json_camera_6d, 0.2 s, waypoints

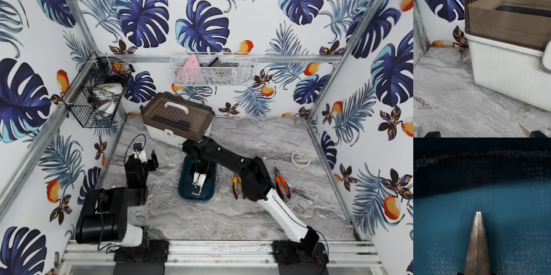R -27 217 930, -7 79 61, -97 -19 14, 18. L -280 70 904, -9 -61 79, 100 -7 6, 63. Camera 882, 1 -63 -78
{"right": {"position": [-0.027, 0.217, 0.930], "rotation": [-0.225, 0.583, -0.781, -0.972, -0.193, 0.136], "gripper": 0.018}, "left": {"position": [-0.280, 0.070, 0.904], "rotation": [-0.019, -0.791, -0.612, 0.996, -0.072, 0.061], "gripper": 0.063}}

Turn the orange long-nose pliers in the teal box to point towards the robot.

{"right": {"position": [-0.027, 0.217, 0.929], "rotation": [-0.225, 0.583, -0.780, -0.972, -0.193, 0.136], "gripper": 0.031}, "left": {"position": [-0.280, 0.070, 0.904], "rotation": [-0.020, -0.791, -0.611, 0.996, -0.072, 0.061], "gripper": 0.064}}
